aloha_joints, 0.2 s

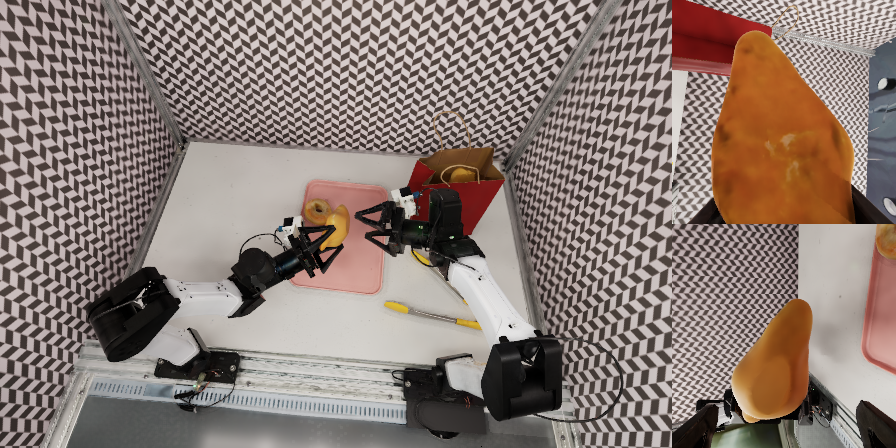R joints 15 74 52 -8 -59 60, 290 -81 261, 21 94 -26, -1 -27 -96, 93. L joints -47 83 25 69 12 -104, 255 -12 257, 51 -84 18, 8 26 96, 65. Camera -130 -41 975, 51 3 -86, 8 -100 1
[-0.814, 1.450, 0.436, 1.208, 0.212, -1.807, 0.69, 0.257, 1.286, 0.908, -0.146, -1.038, 1.043, 0.99]

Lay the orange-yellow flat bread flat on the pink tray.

[-0.814, 1.450, 0.436, 1.208, 0.212, -1.807, 0.32, 0.288, 1.330, 0.903, -0.024, -1.082, 1.153, 1.00]
